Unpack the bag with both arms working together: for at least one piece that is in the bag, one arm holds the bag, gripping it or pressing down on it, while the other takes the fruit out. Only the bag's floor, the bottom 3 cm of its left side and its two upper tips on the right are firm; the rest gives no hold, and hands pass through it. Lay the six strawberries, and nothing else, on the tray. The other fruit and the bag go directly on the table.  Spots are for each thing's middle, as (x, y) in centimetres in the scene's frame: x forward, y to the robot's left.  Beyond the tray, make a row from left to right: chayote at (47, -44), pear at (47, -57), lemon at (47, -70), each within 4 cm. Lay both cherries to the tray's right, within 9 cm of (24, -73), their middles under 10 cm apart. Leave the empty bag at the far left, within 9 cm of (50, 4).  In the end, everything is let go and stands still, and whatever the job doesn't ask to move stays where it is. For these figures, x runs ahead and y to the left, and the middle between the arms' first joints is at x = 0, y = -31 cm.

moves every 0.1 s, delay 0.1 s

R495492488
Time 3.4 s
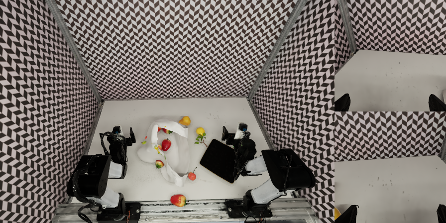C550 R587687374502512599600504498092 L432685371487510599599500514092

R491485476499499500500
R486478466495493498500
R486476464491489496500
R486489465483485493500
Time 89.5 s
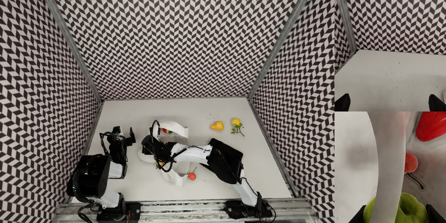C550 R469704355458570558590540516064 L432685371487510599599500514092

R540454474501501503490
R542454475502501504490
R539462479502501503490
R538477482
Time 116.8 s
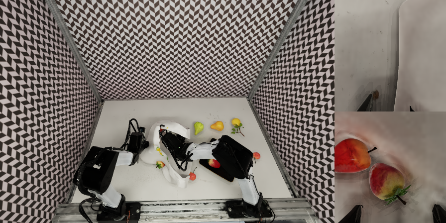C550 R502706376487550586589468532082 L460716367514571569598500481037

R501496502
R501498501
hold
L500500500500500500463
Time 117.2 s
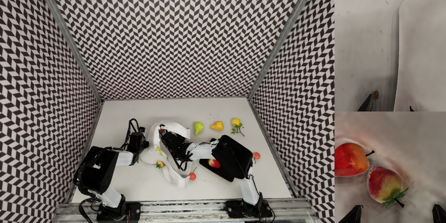C550 R502705376488548587590468530082 L460716367514571569598500481037

L500500500500500500463
L500500500500500500486
hold
L497501500
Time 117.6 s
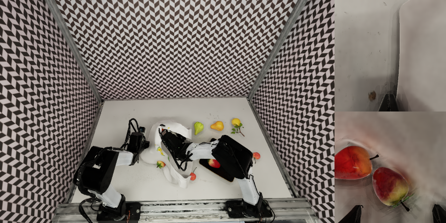C550 R502705376488548587590468530082 L461716367516571569598497481001

L497501500500500503500
L497501500500500503499
L497501500499500503499
L497501500499500503499
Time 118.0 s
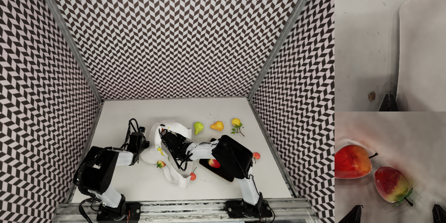C550 R502705376488548587590468530082 L461716367516571569598497480001

L497501500500500503499
L497501500499500503499
L497501500499500503499
L497501500500500503499
L497501499
L497502499
L497502499
L497501499
L497502499
L497502499
R498500507494498495500 L497502499
R497500515488496489500 L497502499
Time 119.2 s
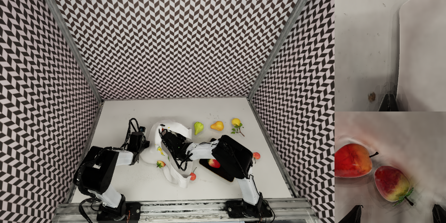C550 R502705376489549586590467530082 L461716367516571569598497480001

R497502516483494485500 L497502499
R502514509478493480500 L497502499
R506530497473490476500 L497502499
R507538491470488475500 L497502499
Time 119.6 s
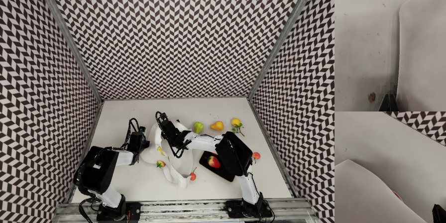C550 R499697385490557581587466535082 L461716367516570569598498480001

R509538489470486477500 L498502498
R510534490470485479500 L499502498
R510533490470483482500 L499502498
R508532489470481484500 L498502498
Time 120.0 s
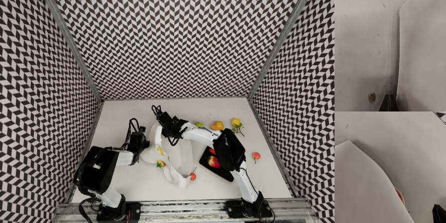C550 R499700387493575565577462552082 L461716367515570569598499480001

R508534487471479486500 L499502498
R508535486471477488500 L499502498
R507533484477481490500 L499502498
R506530484483486492500 L500502498
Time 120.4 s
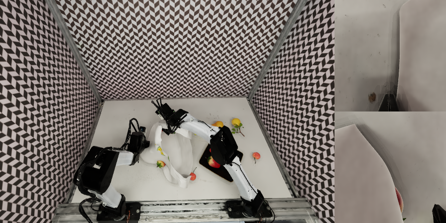C550 R500703389491588547564469570082 L461716367515570570598499480002

R504530484488491494500 L500502498
R502529490491494495500 L500502498
R498525491494495497500 L500502498
R497521488495496497500 L500501499
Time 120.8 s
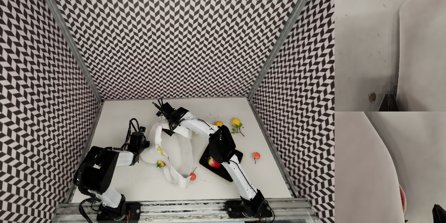C550 R502708388493592539558473576082 L461716367515570570598499480002

R496517486495496497500
R497517485496497497500
R496519483496497497500
R495520482496497497500
R495517484496497498500
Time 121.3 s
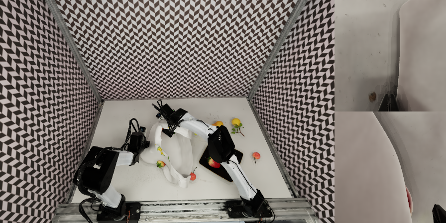C550 R501710386493593537557473578082 L461716367515570570598499480002

R495514487497498499500
R496515489497498500500
R497516489497498500500
R496514490
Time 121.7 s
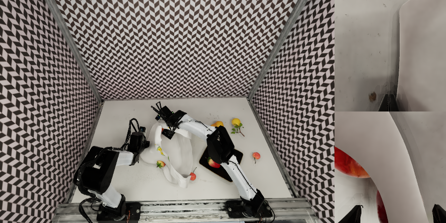C550 R501713385494593536556473578082 L461716367515570570598499480002

R496512491
R495509491
R496510490
R497509490
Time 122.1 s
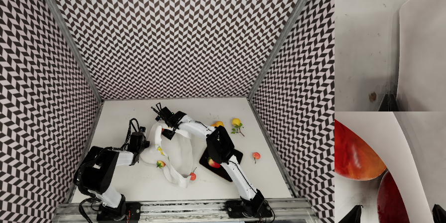C550 R501714385493593536556473578082 L461716367515570570598499480002

R497509490
R497508490498499499460
R497508490498499499460
R498507491498499499460
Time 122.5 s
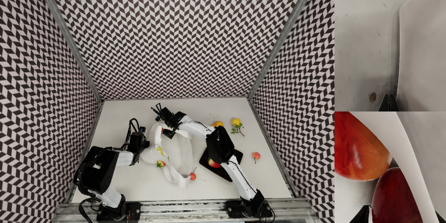C550 R501715385494593536556473578056 L461716367515570570598499480002

R498505492498499500460
R498505493498498500460
R498505493497498499460
R499498493497498499490
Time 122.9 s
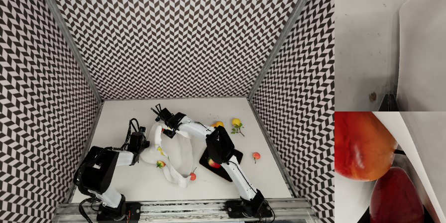C550 R501715384494593537557473578050 L461716367515570570598499480002

R499492494497498499490
R501483498497498500490
R502475504
R510466518500499503490
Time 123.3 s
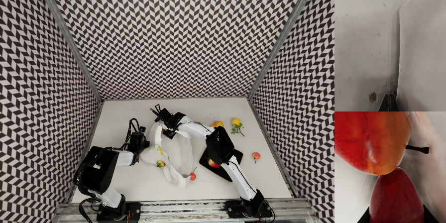C550 R500714382493594533555476580050 L461716367515570569598499480002

R518461530501500504490
R519474526
R519485521
R514499512
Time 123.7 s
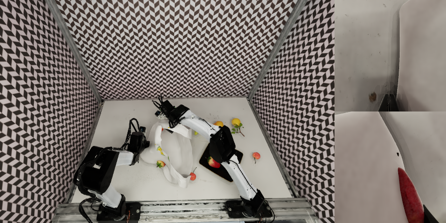C550 R500704386487594533555479581050 L461716367515570569598499480002

R509503507
R506502507
R505502508
R505501509
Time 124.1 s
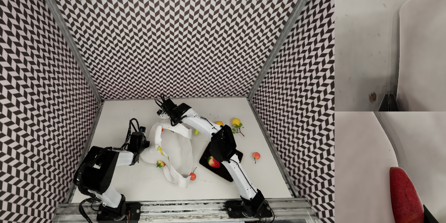C550 R502703387488594532556480581050 L461716367515570569598499480002

R504500508
R503499506
R503498504
R503499503
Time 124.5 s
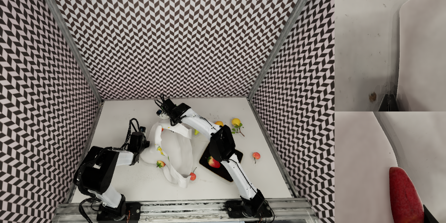C550 R502703388488594532555479581050 L461716367515570569598499480002

R503500502
R502500502
hold
hold
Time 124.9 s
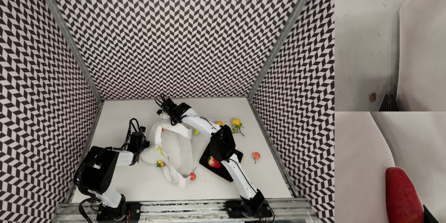C550 R503703388488594532555479581050 L461716367515570569598499480002

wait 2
R511495508
R522490516
R533486519499499502490
R539483519498497504490
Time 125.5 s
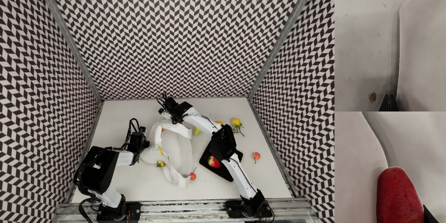C550 R505703390489594533555478580050 L461716367515570569598499480002

R539483513497495505490
R536479501497493506490
R533472493498492508490
R531466490499491510490
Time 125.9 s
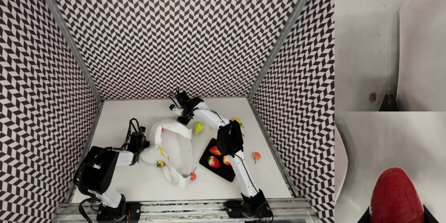C550 R523704397490596527556483581050 L461716367515570569598499480002

R529464489501491511490
R530468487501491511490
R530474482501491510490
R527477479501491510490
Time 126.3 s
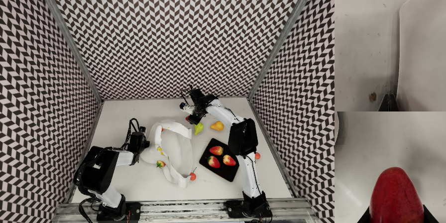C550 R537699394484596523554489583050 L461716367515570569598499480002

R526478476502491510490
R525479476502491509490
R525480475503491508490
R525482474503491507490
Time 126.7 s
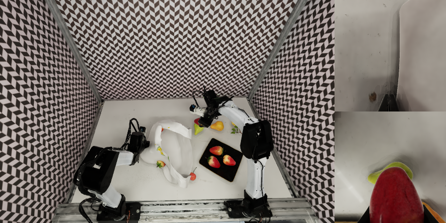C550 R550697388478596520551494586049 L461716367515570569598499480002

R525484471503491507490
R525486470504491505490
R524488469505492504490
R523489469505492503490
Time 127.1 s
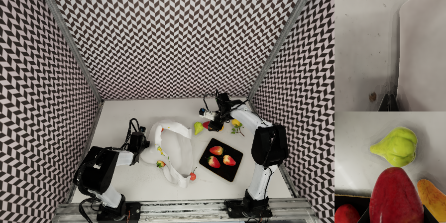C550 R562696380476595518547495588049 L461716367515570569598499480002

R523491468506492502490
R523494469506492501490
R523496468506493501490
R522499469506493500490
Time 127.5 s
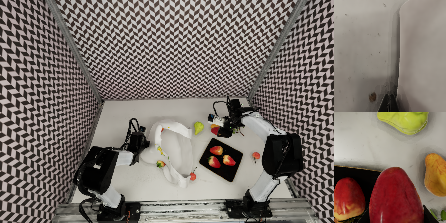C550 R571697371477595519544493590049 L461716367515570569598499480002

R523501469506493499490
R522503469506493499490
R522506469506493498490
R522510470507494498490
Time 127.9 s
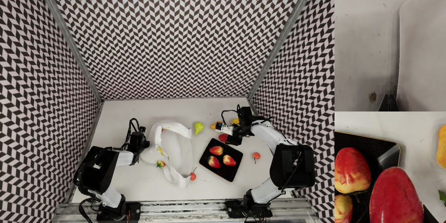C550 R582700360479595521540489591049 L461716367515570569598499480002

R520511472506494497490
R512507482506495498490
R508507487506495499490
R506509490505495499490
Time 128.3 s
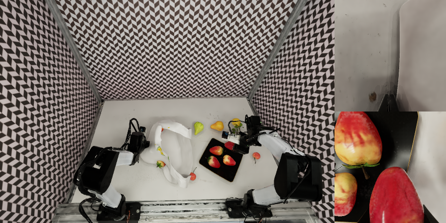C550 R590704352482595524538485591049 L461716367515570569598499480002

R507511487504496499490
R505509489504497500490
R502504493504497500490
R500503496504498501490
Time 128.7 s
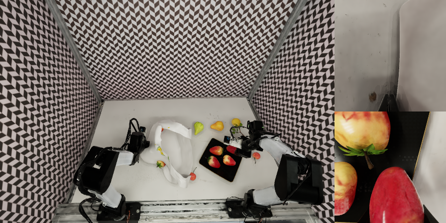C550 R593709348483595524536483592049 L461716367515571569598499480002

R498503497503498501490
R497505495502498501490
R497506494
R497508494
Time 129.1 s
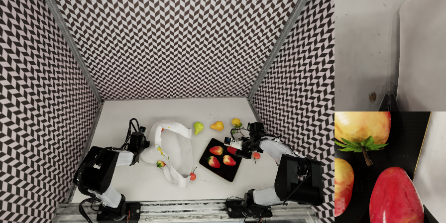C550 R594710348483595526535481592049 L461716367515571569598499480002

R498509494
R497507495
R496504495501499502514
R495503495500499503510
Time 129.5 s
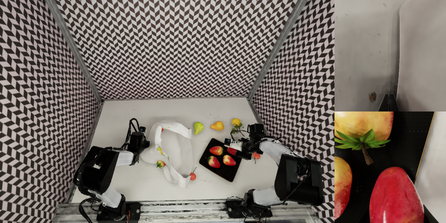C550 R594712348484595527534479592050 L461716367515571569598499480002

R495503494500499503509
R495503494
R494503494499499503500
R494501495
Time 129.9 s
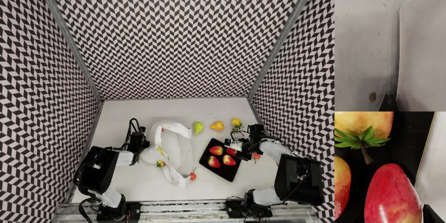C550 R595713348484595527534479592059 L461716367515571569598499480002

R495499497
R496499498
R498499498
R499498499
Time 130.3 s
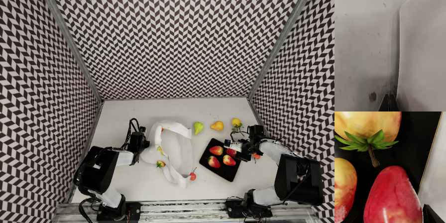C550 R594713347482595527534481592059 L461716367515571569598499480002

R500498499
hold
hold
hold
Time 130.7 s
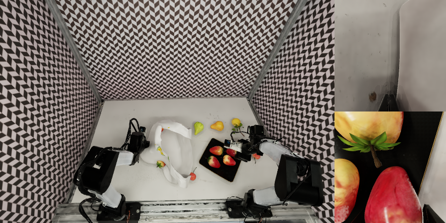C550 R593713347481595527534481592059 L461716367515571569598499480002

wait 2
R501486496
R500472491
R492455484501496500514
R483446479500492501514
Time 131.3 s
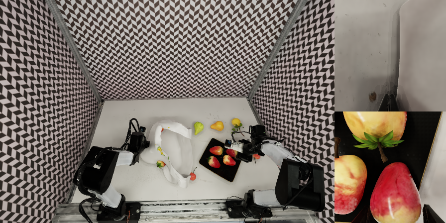C550 R593708345481594527534480592063 L461716367515571569598499480002

R467450475498488502519
R454458471495486503512
R449472473493486503506
R454479478493490503500
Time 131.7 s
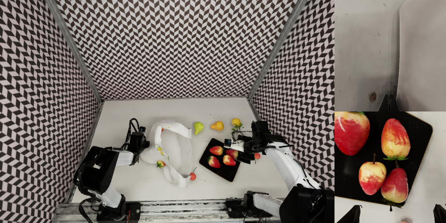C550 R584692339477593528521477595084 L461716367515571569598499480002

R459483484494493503500
R460484489495493502500
R460483493497493502500
R460484495497493501500
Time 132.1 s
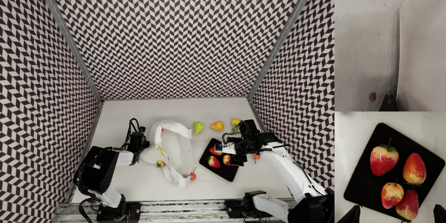C550 R571688333472594519508482598084 L461716367515571569598499480002

R459488497497493500500
R458492499496493500500
R459493500496493499500
R459494502497493499500
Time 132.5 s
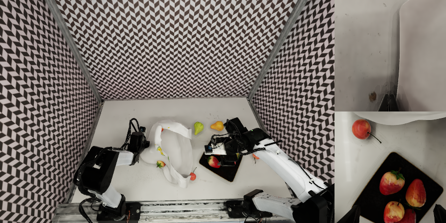C550 R555683330467594512493485599084 L461716367515571569598499480002

R458495503497492499500
R457497503497492499500
R456500504497492499500
R454501504497491500500
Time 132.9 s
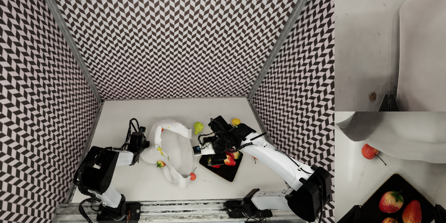C550 R541682329466594504480489597084 L461716367515571569598499480002

R454502504497491500500
R453505504496490501500
R451508503496490502500
R451510502496490502500
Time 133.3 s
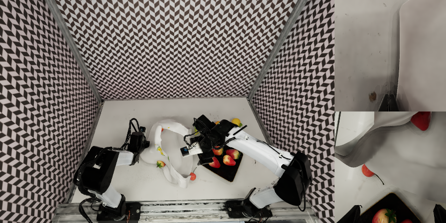C550 R528683329467594496469493595084 L461716367515571569598499480002

R451514502496489502500
R452517503496489502500
R453520504497489502500
R455525503497490502500
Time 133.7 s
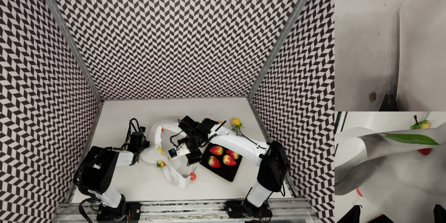C550 R515688329468594487459498591084 L461716367515571569598499480002

R459526502497490503500
R464525502498492503500
R469522502499493503500
R477513502500495503500
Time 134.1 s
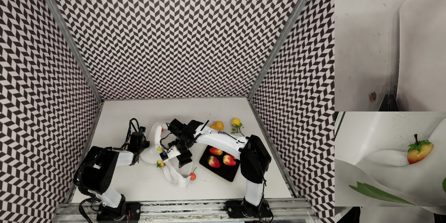C550 R505696329470593481451502587084 L461716367515571569598499480002

R479511501500496502500
R480511502500497502500
R480514501
R482515500
